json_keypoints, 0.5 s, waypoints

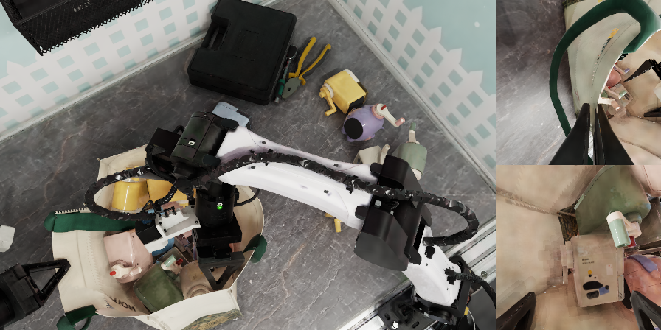R 261 8 153, -50 43 -75, 77 -17 -61, 94. L 367 210 187, 21 -76 -62, -22 -65 73, 4. Camera 160 1 820, 29 -18 -94, -53 -85 0
{"right": {"points": [321.2, -43.5, 243.4, 217.2, 17.6, 187.7, 305.4, -1.6, 118.3]}, "left": {"points": [342.2, 300.4, 261.4, 364.9, 201.8, 195.8, 370.0, 217.2, 178.8]}}

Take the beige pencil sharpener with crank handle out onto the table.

{"right": {"points": [326.4, -39.3, 241.7, 224.1, 25.9, 187.2, 315.9, 12.4, 119.7]}, "left": {"points": [342.0, 300.5, 261.5, 364.4, 202.9, 194.6, 368.7, 216.0, 180.0]}}
